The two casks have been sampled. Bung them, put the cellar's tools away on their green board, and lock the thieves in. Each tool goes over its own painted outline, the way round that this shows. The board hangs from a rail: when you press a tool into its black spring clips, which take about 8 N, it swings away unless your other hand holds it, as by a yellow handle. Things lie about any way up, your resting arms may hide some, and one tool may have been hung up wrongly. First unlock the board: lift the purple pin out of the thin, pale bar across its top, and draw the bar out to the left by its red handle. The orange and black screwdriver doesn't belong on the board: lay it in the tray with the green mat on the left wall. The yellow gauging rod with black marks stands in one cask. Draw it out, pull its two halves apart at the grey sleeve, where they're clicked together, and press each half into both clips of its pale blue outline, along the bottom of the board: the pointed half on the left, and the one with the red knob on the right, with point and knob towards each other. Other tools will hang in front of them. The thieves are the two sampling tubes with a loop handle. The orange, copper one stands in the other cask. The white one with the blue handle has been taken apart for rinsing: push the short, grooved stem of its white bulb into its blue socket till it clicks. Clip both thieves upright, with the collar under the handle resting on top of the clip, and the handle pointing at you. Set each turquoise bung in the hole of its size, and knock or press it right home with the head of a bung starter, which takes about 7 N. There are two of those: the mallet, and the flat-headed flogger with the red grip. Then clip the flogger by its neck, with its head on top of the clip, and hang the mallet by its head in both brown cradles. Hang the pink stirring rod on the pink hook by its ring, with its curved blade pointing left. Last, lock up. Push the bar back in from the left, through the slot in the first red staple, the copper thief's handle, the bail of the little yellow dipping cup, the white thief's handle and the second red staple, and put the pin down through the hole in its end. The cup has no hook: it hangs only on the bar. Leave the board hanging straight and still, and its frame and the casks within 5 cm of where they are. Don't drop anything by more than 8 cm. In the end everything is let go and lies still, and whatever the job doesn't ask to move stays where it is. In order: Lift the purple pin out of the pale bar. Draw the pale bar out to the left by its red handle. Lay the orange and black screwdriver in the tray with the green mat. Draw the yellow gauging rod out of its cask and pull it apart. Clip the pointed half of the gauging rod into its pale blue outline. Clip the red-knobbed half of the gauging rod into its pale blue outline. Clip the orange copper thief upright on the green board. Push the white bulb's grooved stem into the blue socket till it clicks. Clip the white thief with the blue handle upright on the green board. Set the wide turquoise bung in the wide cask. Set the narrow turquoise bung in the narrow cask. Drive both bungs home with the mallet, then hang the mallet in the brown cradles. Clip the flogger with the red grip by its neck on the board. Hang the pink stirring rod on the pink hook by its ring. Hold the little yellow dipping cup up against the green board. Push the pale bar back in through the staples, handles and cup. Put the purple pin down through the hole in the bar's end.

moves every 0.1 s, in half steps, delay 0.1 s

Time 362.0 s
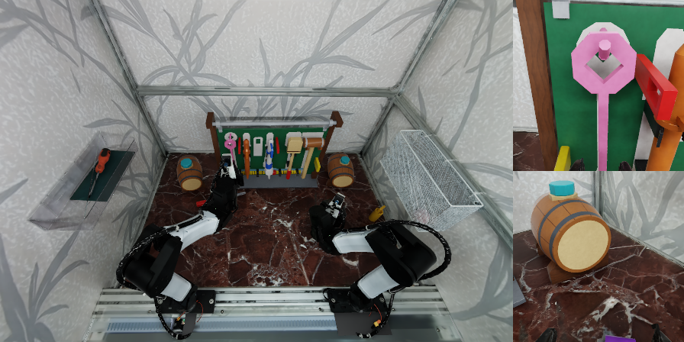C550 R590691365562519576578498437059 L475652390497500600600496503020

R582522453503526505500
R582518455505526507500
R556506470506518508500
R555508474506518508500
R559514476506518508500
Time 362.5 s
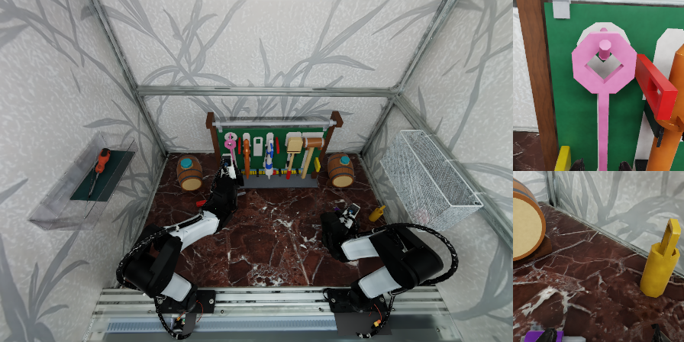C550 R603696357571522567569496428059 L475652390497500600600497503020

R571522469505522507500
R550516479505516505500
R541514491505514507500
R539510501505514507500
R545512500503516507500
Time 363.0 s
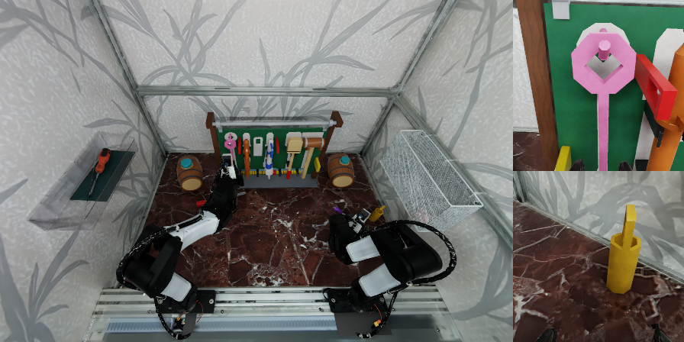C550 R614701352578525558560496420059 L475651390497499600600497503020

R536508502503514505500
R528502513505508503500
R522498519507506504500
R519494523508504502500
R517490524510502502500
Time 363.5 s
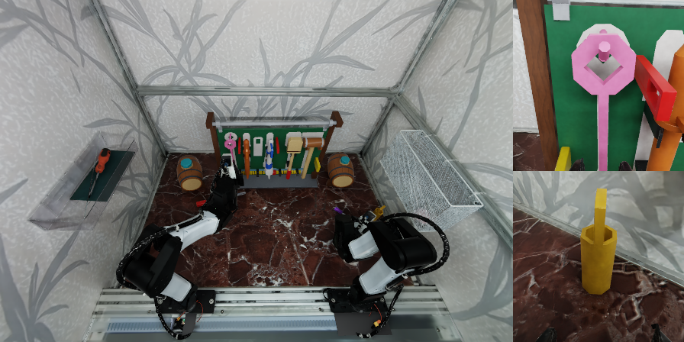C550 R620704351580528552556495417059 L475651390497499600600497503020

R517490524508502502500
R519490525508502502500
R517490524508502500500
R512488521508502500500
R506486518506502499500
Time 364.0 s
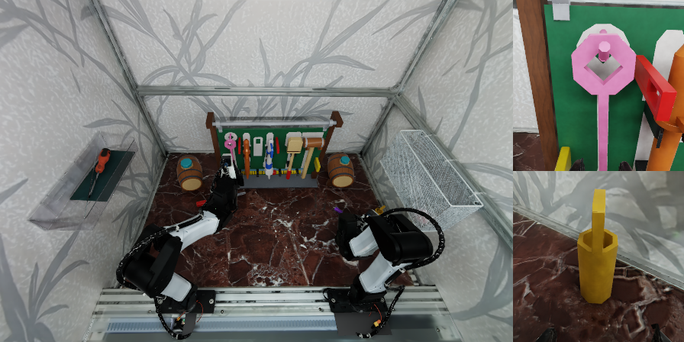C550 R623706353580529552555496417059 L475651390497499600600497503020

R505484515508502500500
R505484513508502500500
R506486512506502499500
R506486512506502499500
R506488510506502499500
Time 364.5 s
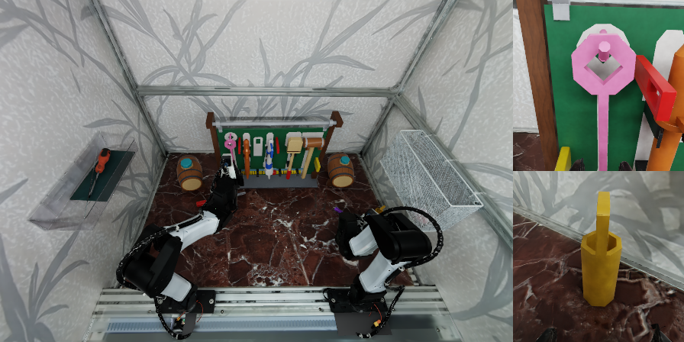C550 R623705354580528552555497417059 L475651390497499600600497503020

R503492507
R502496502
hold
hold
hold
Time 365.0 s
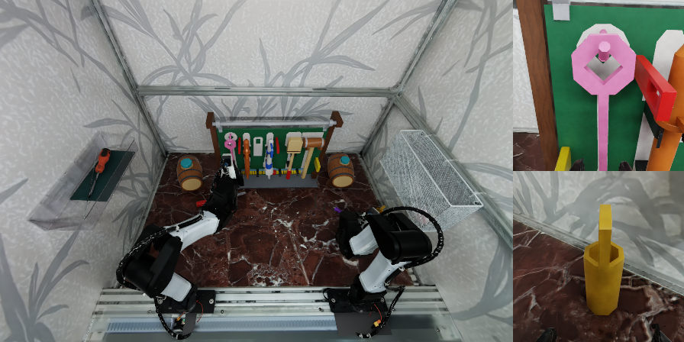C550 R623703355581526553555499416059 L475651390497499600600497503020

hold
R518506510
R534510522500502500500
R544512531
R539506537504498501500
R525500532506496499500
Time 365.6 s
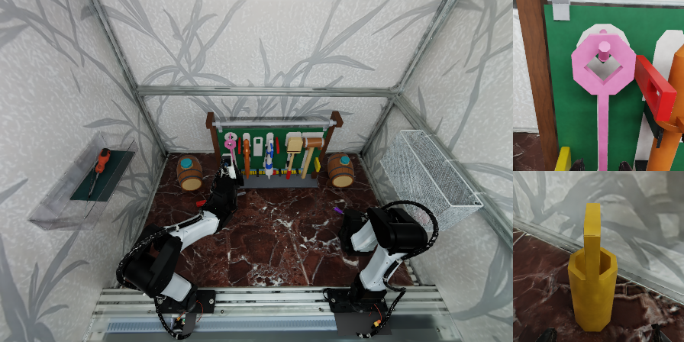C550 R631706358583527549551498414059 L475651390497499600600497503020

R518500529506494499495
R515502524504494501495
R516500520504496501500
R514498520
R505500513
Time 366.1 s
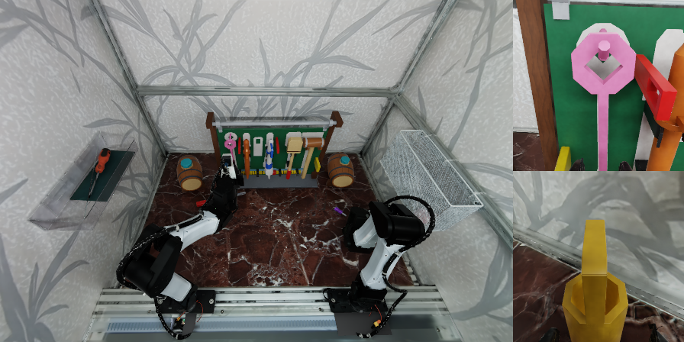C550 R635707362583526550552500414056 L475651390497499600600497503020

R506502512
R508502512
R511502513
R511502515
R504502511502496500493
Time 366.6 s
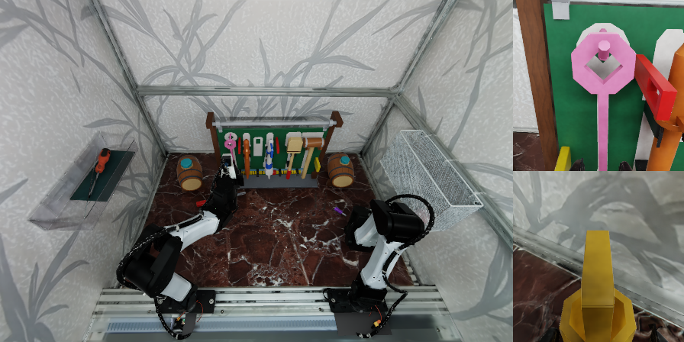C550 R637708363582526550552500415056 L475651390497499600600497503020

R500500508502496500493
R497498503
R497498503
hold
hold
R498498502500498500460
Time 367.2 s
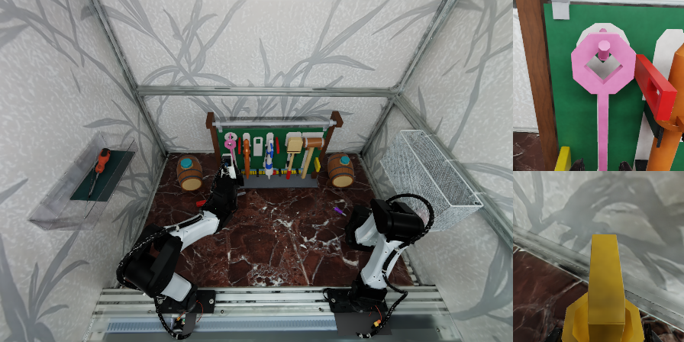C550 R638708364582526551553500415050 L475651390497499600600497503020

R498500500500498500460
R500500500500498500470
R500500498500500500470
R500500498500500500470
hold
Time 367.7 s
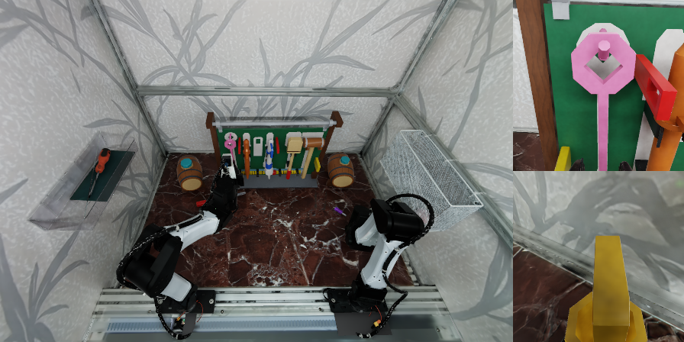C550 R637708365581526552554500416032 L475651390497499600600497503020

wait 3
R500478498 L490504500493492486527
R500458500502500500490 L480506499485484474527
R500444500 L472514498477476464514
R500444498 L464522494474472459500
R499474496494500501490 L458530488470470458500
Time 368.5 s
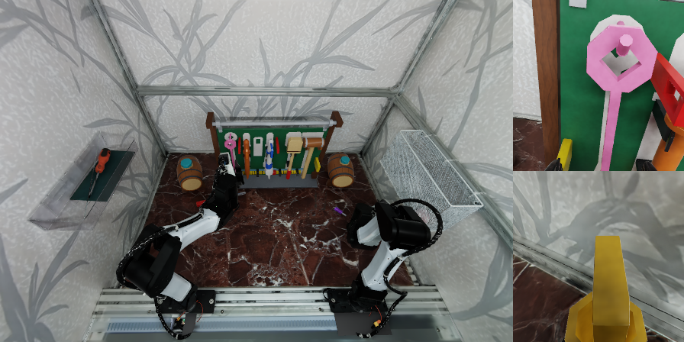C550 R637699365581523553554503416032 L474653391489508599598484512047

R499498496489500502490 L455536484469468458500
R499510496489500502490 L449536480467468458500
R500504498494500501490 L446536477467466458500
L440546474464466459500
L435554471464464461500
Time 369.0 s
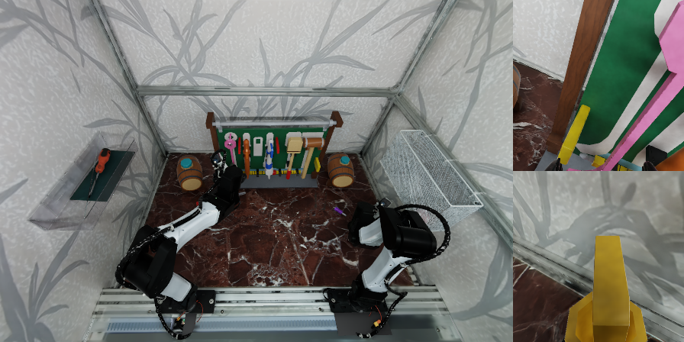C550 R637700364581526552554500416032 L469660390479530593588464531047

R500496502 L435554471464464461500
R499494504 L439552470462466461500
R501492504 L443550473462466461500
R501492504 L445556473460468460500
R501494504 L447566470457468462500
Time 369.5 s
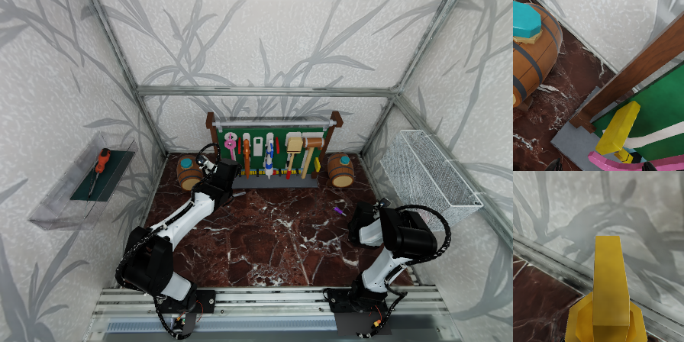C550 R637700364581527552554499416032 L459664389472551582569451554047

R501496504 L446570465457470462500
R501496504 L449564464458470460500
R500498502 L449560464458470460500
R500498502 L451556464458470460500
L453556463458470460500
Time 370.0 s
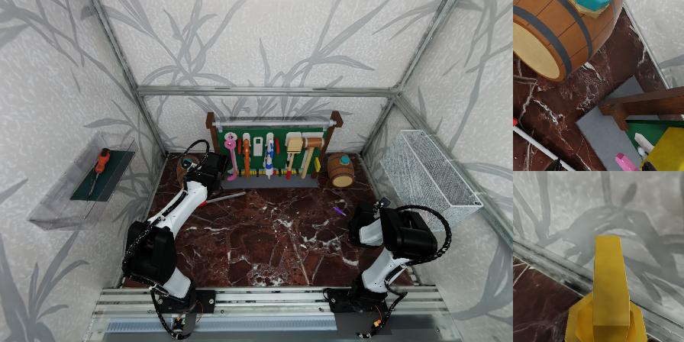C550 R637699364581526552554500416032 L450672388474570567547449572047

L454556459458470460500
L456554457458472458500
L459552456458472458500
L463550457458472458500
L469548456456472457500
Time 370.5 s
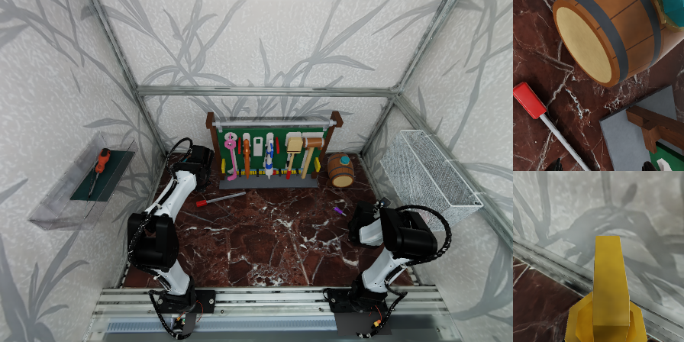C550 R637699365581526552554500416032 L441679386483586549521455587047

L471548455457472455500
L474548453457470455500
L479546450455470455500
L486546452455470455500
L493546451455472455500
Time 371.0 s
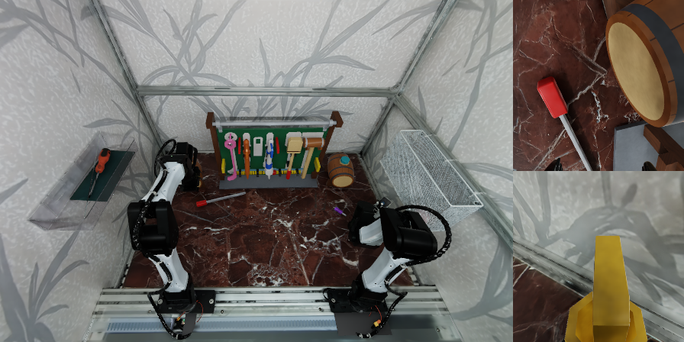C550 R637699365581526552554500416032 L433686385499595531496469595047

L501546451455470453500
L507542452455470455500
L511530453463476465500
L514524456469484474500
L516520456475488482500
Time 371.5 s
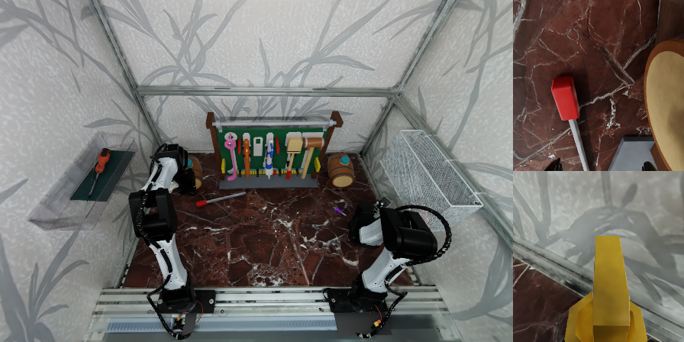C550 R637699365581526552554500416032 L431694385516597517478487597047

L513520460478490487500
L511526461478492489500
L509530461478492489500
L509536461477492491500
L509534461477494491500
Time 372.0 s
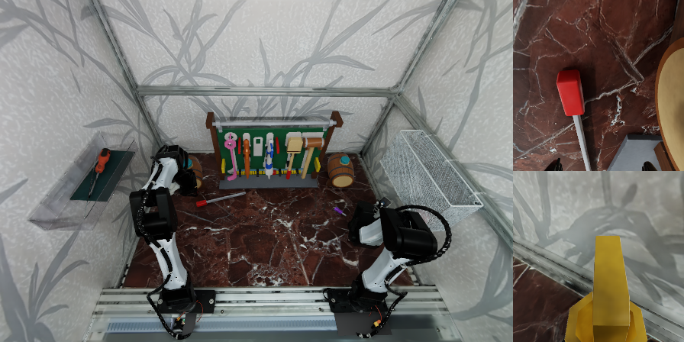C550 R637699365581526552554500416032 L433696385520597516475489596047

L509528461479494491500
L507522461481494492500
L507518461481494494500
L507516461481494494500
L506514463481494494500
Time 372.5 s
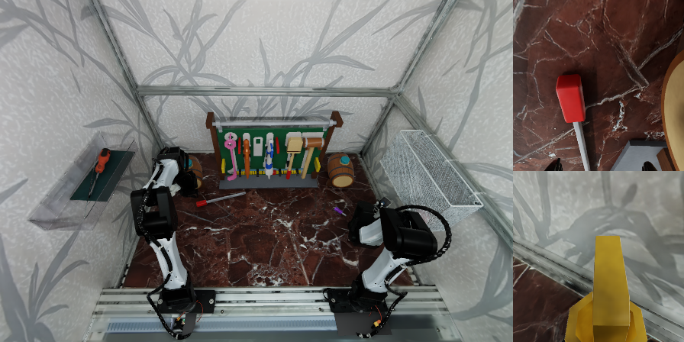C550 R637699365581526552554500416032 L433698385521597515474490596047

L506512463481496494500
L504510466485496495500
L501508476488498497500
L500506484492498498500
L497500495
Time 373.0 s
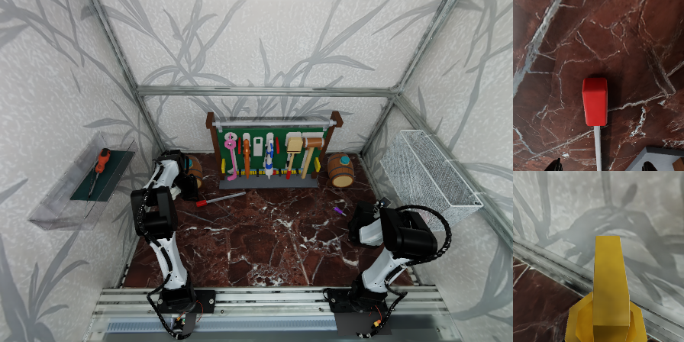C550 R637699365581526552554500416032 L434699380523597509472498596047

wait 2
L499498504
L499496504
L499496504
L499496504
L499496504
L499496504
L499496504
L499496504
L499498504
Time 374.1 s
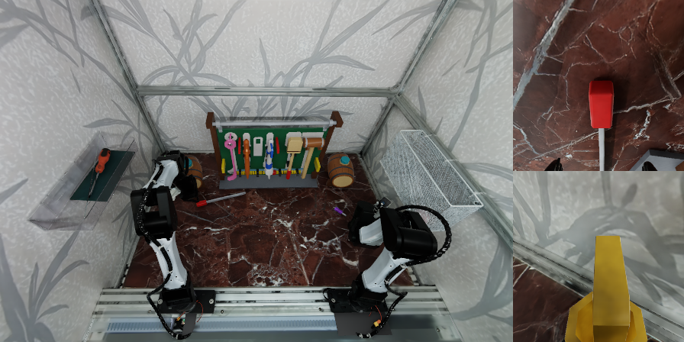C550 R637699365581526552554500416032 L434699380523597508472499596047

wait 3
L508520502
L514540503
L518558504
L520566504
L519556506500498500500
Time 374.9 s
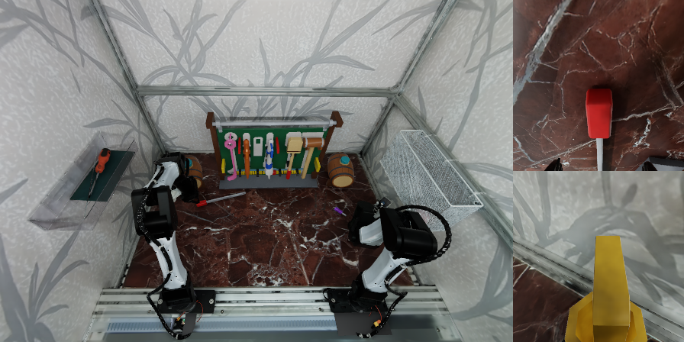C550 R637699365581526552554500416032 L434704380523597507471500596047

L521544509502498500495
L519538508502500500495
L517536506
L516536502
L513528499
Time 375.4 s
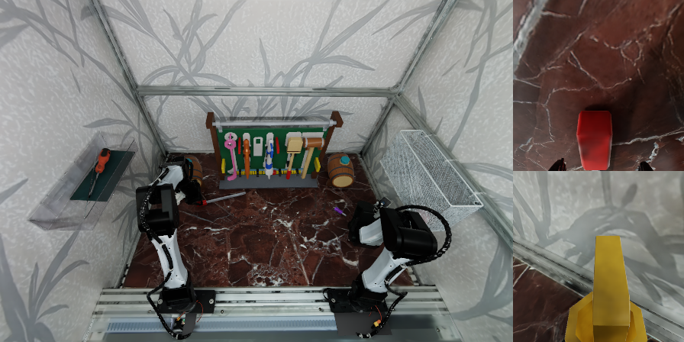C550 R637699365581526552554500416032 L436710381524597508471499596043

L513526499
L515526499
L515530497
L515530495
L513524495500500500493
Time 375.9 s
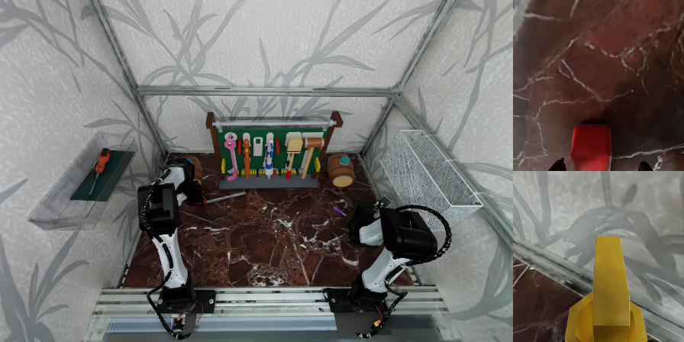C550 R637699365581526552554500416032 L436714382524597508470499596043

L513518495500500500493
L511514496
L511510498
L511510496
L511508496
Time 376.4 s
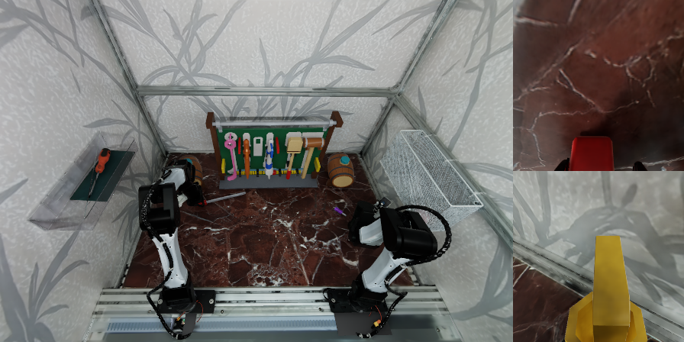C550 R637699365581526552554500416032 L437715382524597509470499595036

L512508494498502500464
L507504497500500500464
L502502498500500500482
L500502498500500502481
L500502498500500500481
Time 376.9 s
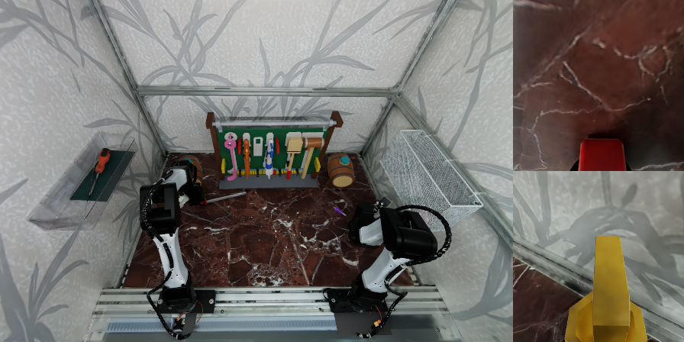C550 R637699365581526552554500416032 L438716381524597508470499596019

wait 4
R485494501500494500490 L499472506504500501490
R469490503500488502490 L499444514510500502490
R460486503500484502490 L497420522514500501490
R438484502496480501490 L498404516520502502490
R423492497489478502490 L498392510526502504490
R415498493487476501490 L498394498526504504490
R418498490485480501490 L499412496530504503490
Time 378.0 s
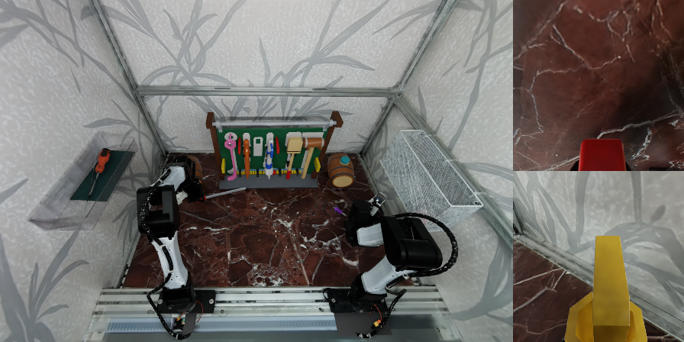C550 R625690368574522564565504424032 L438705383523596517470490595019

R423502485485484503490 L497432495532506503490
R421502486483486502490 L496444501536506504490
R421500486485488501490 L492440517544508506490
R422494491487488501490 L492432527550508507490
R425488495490490500490 L489428532552510506490
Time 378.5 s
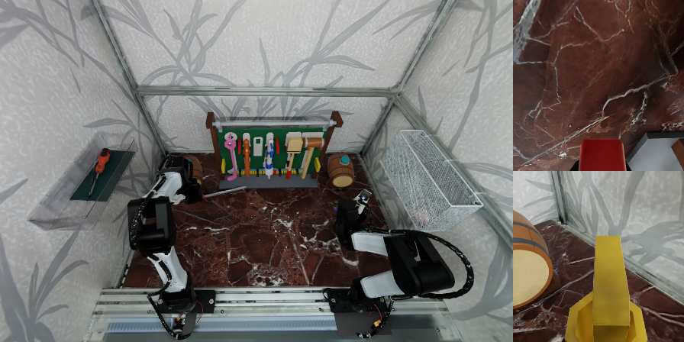C550 R609687369565524572574502433032 L439700379521594527472479594019

R425484495490490500490 L486428534554508506490
R426484493490492500490 L482430533554508508490
R426484491490492498490 L482430533554508508490
R428484490490492498490 L482426535555508509490
R430484490490494498490 L479424536557508509490
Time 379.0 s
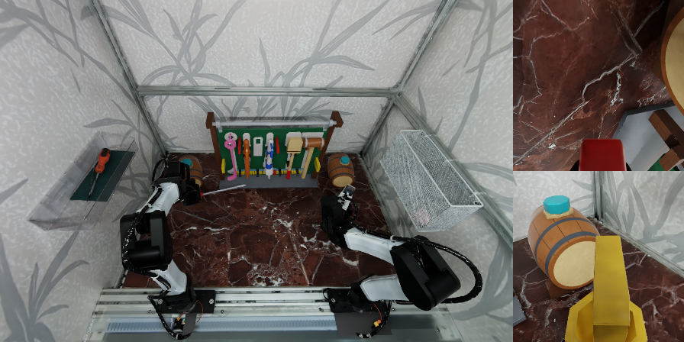C550 R591681370556526579581503442032 L438695379520587546476459588019

R430482490491494496490 L479422536557508509490
R430480490491494496490 L479420536559508511490
R431486488491494494490 L479416538559508511490
R433492489489494493490 L479412536559508511490
R432494491488494491490 L477406536561508512490
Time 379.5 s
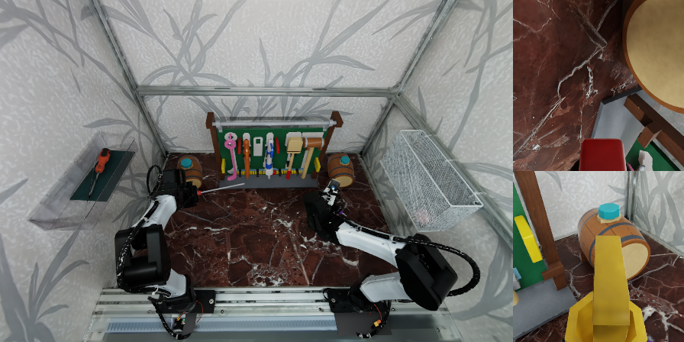C550 R573673371547526584586505450032 L436690379519576562479441578019

R432490491488494491490 L478400532562508514490
R432488491490492491490 L479398530562510514490
R433488489490492490490 L479388530562510516490
R433490489490492490490 L479382528564508517490
R432488491491492488490 L480378524564508517490
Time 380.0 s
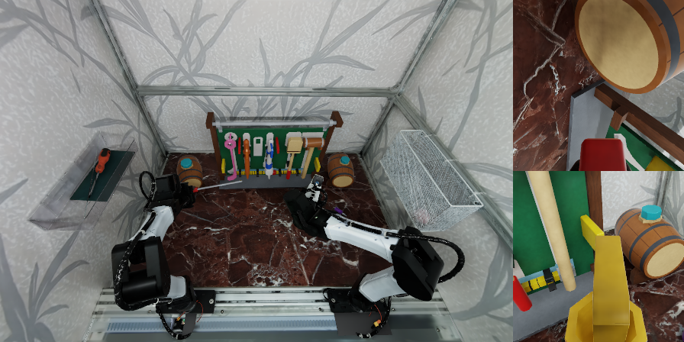C550 R555667371539527588591505458032 L434684380519561577482425564019

R432488493492492488490 L481372520564508517490
R434486493492492488490 L480364518563508519490
R434486493492492488490 L480360514563508519490
R432486493492492488490 L481352512563508520490
R430486492492492488490 L484348509563508520490
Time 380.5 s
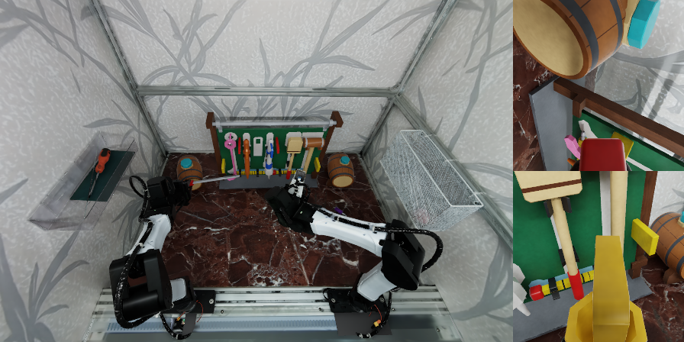C550 R538661372530528591594506467032 L431672380519542589486412545019

R432486493493492486490 L484344507563508522490
R432488493493490486490 L482342516563508522490
R434488493493490486490 L479340528563508522490
R431486495493488486490 L477332536562508524490
R456498494493492484490 L480352532554506523490
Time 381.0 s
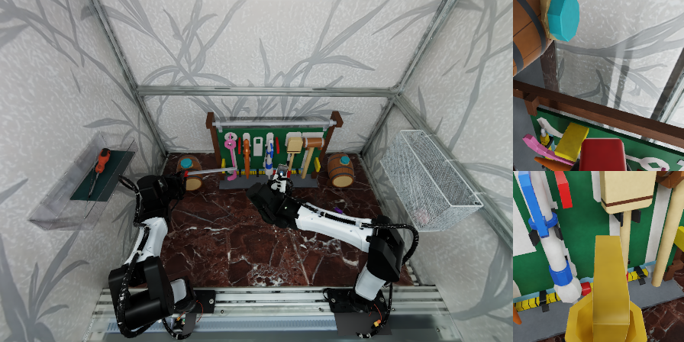C550 R519653372522528594597507476032 L428656383521522595491403524019

R481510494493496484490 L485378519545504518490
R472510496491494484490 L490394516543502518490
R449500501491488484490 L489394522547502519490
R424490501493484486490 L487386528553502520490
R418490502493478486490 L491388533547502519490
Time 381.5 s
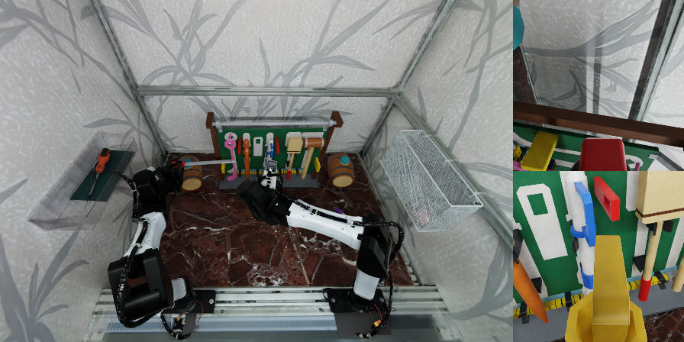C550 R510648373517527595598507480032 L427650388522511597495401513019

R419494504491476486490 L494390536544502516490
R427500506489476483490 L497396532538500515490
R437504514491474486490 L500422529530500513490
R449510515491474486490 L501442525523500509490
R457514517491474488490 L499452522521498509490
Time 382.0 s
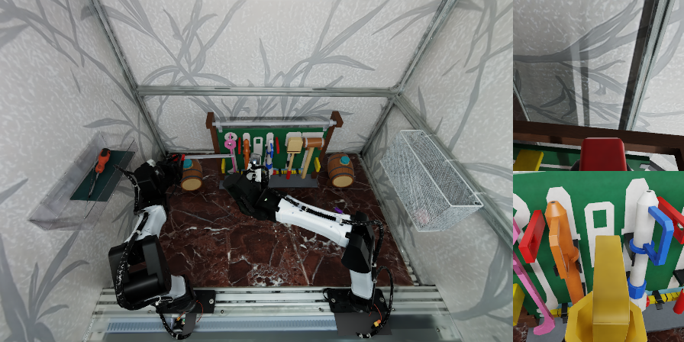C550 R498644375508527596599505491032 L427648393523507597496400508020

R464514514492478490490 L496446518523498509490
R471514518494484492490 L495434511524496510490
R483516523495490493490 L494424509528496513490
R488516526495492495490 L494420507528496513490
R492516527495494495490 L494420507528498513490
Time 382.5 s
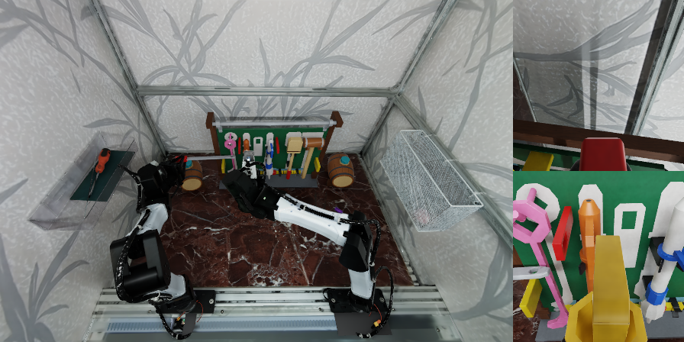C550 R494644377500529596600502500032 L427651395523510597495401511020

R490514524495494497490 L492420506528498513490
R490514524497494497490 L492420506528498513490
R491516521497494497490 L495428505526498512490
R490516516495494497490 L496446501521498509490
R491518510495494497490 L497466497513498507490
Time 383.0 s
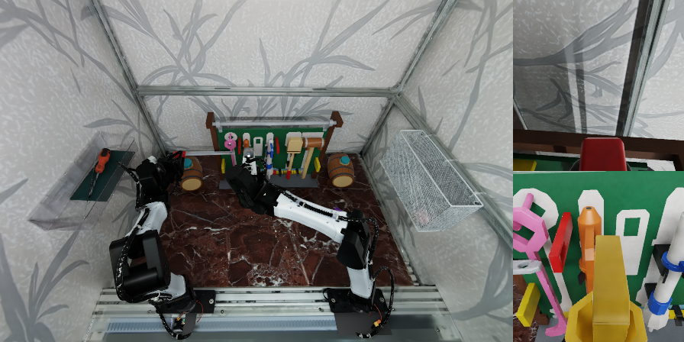C550 R494643381499528596600502500032 L427645396523503597498400504020

R490518508495494497490 L498480498509500504490
R492518506495496495490 L498486498505500503490
R494518507495496495490 L500490498
R495516505497496495490 L500496498
R499512504
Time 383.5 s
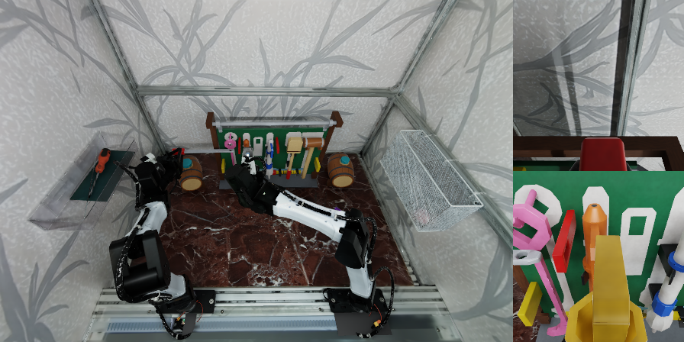C550 R492645382498529596600501502032 L427642396523499597500400499020

R500506500
R500504500
R500504498
R502504498
R500504498
R500504498
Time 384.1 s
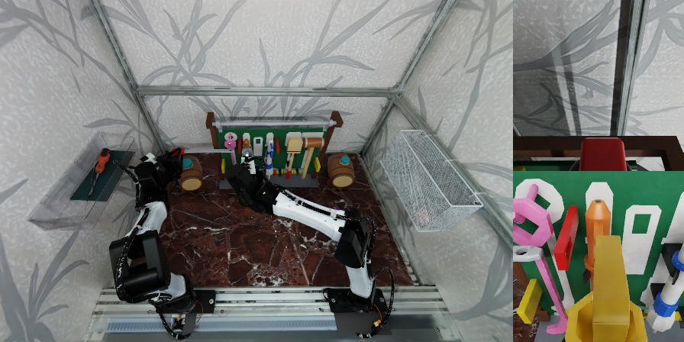C550 R492645382497530595600500503032 L427642396523499597501400499020

R502504498
R502504498
hold
hold
R500496500
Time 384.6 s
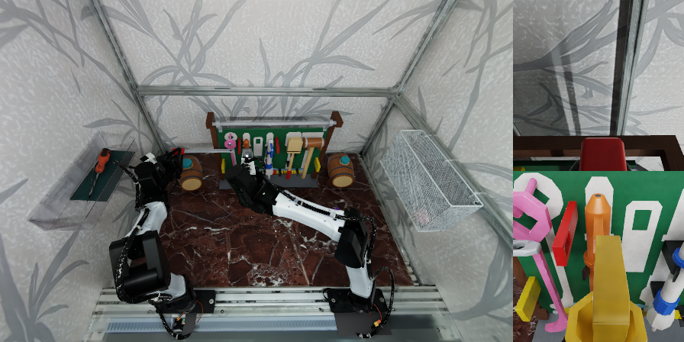C550 R492646382497531595600499503032 L427641396523499597501400499020

R500496500
R500496500
R500496500
hold
R500496500
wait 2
R500502498508502502490 L506502501
R501508496516502502490 L509502504498498500490
R503514495522502501490 L511502505
R507502495528502502490 L513502505
R506472493535502510490 L507502504
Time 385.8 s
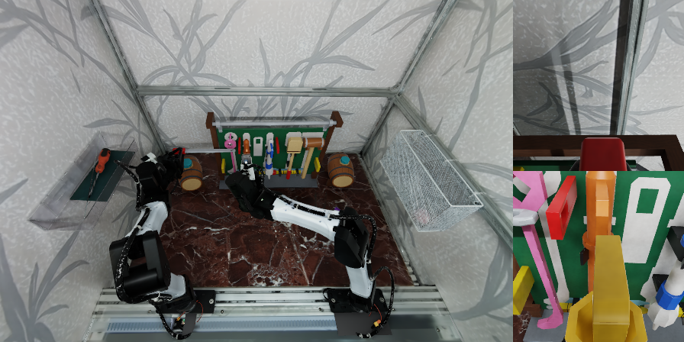C550 R493656383498527596600494504032 L428641396523499597501400499020

R504454493538502515490 L502502502
R505448489539502517490
R503452488537502517490
R503458486536502514490
R503464488534502512490
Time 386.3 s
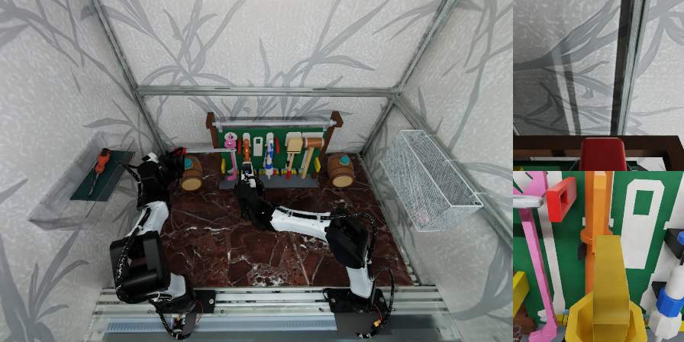C550 R493656382497510599600496503032 L428642396522499598500400499020

R500474490526500510490
R496494491523500505490
R492510490522500503490
R492518490518498500490
R492516490513498499490
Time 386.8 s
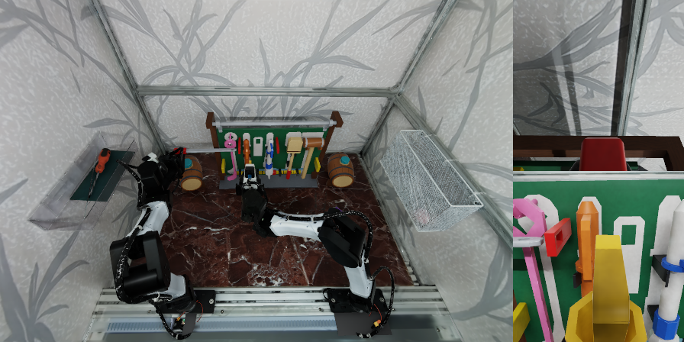C550 R494654381499492600600501501032 L428642396522500598500400500020

R492504490508496500490
R492498492504496501490
R490504491
R489508493
R489510493
